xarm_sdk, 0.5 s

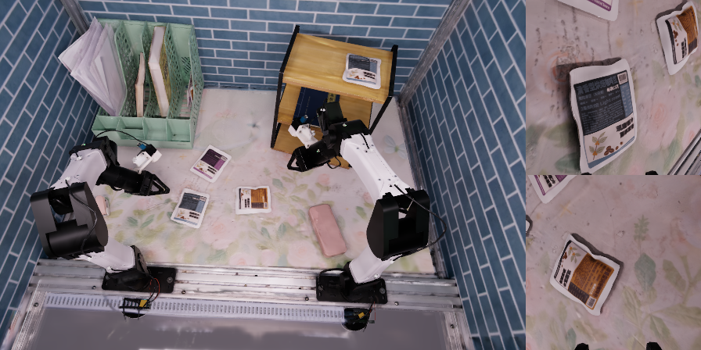R 319 -127 160, 11 53 -84, 53 -75 -40, 31. L 240 261 105, 10 -69 -72, -29 -71 64, 28. Camera -164 -33 959, 48 0 -87, 4 -100 3
right.set_servo_cartesian([319.1, -127.0, 159.9, -154.4, -21.5, 25.4])
right.set_gripper_position(299)
left.set_servo_cartesian([240.1, 261.2, 105.1, 138.4, -15.8, -8.7])
left.set_gripper_position(273)

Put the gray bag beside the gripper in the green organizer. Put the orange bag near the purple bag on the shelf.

right.set_servo_cartesian([305.8, -102.2, 125.4, -135.8, -17.8, 16.2])
right.set_gripper_position(307)
left.set_servo_cartesian([237.4, 258.9, 107.6, 137.1, -15.4, -8.4])
left.set_gripper_position(278)
